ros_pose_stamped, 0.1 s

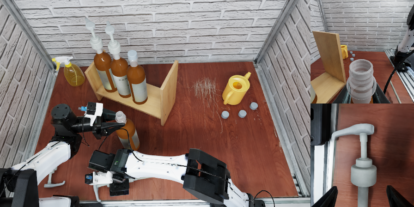R 110 149 56, -5 26 -96, 99 14 -1, 74. L 275 113 249, 8 -100 0, -100 -8 1, 29. Camera -49 -22 892, 52 2 -86, -2 -100 -3
right_pose: {position: {x: 0.1098, y: 0.1491, z: 0.0562}, orientation: {x: -0.650, y: -0.748, z: -0.084, w: 0.106}}
right_gripper: {position: 0.0740}
left_pose: {position: {x: 0.2752, y: 0.1128, z: 0.2489}, orientation: {x: 0.521, y: -0.478, z: 0.517, w: 0.482}}
left_gripper: {position: 0.0293}

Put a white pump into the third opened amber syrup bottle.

right_pose: {position: {x: 0.1093, y: 0.1690, z: 0.0284}, orientation: {x: -0.661, y: -0.741, z: -0.075, w: 0.091}}
right_gripper: {position: 0.0746}
left_pose: {position: {x: 0.2753, y: 0.1125, z: 0.2489}, orientation: {x: 0.522, y: -0.478, z: 0.517, w: 0.482}}
left_gripper: {position: 0.0000}
